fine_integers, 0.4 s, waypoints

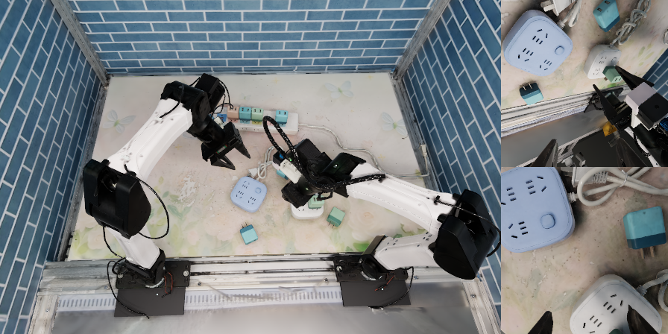R 208 -95 98, 23 27 -93, 70 -72 -3, 60. L 252 59 206, -23 -59 -77, 36 -79 50, 48. Camera -131 50 901, 46 -3 -89, -3 -100 1
20839,-9464,9751,-27275,-10956,-4810,5979,25206,5889,20645,24807,3774,-4501,4752

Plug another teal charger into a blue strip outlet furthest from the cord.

11660,2311,7792,-30125,-6458,-2713,5992,25208,5889,20643,24803,3791,-4514,4666
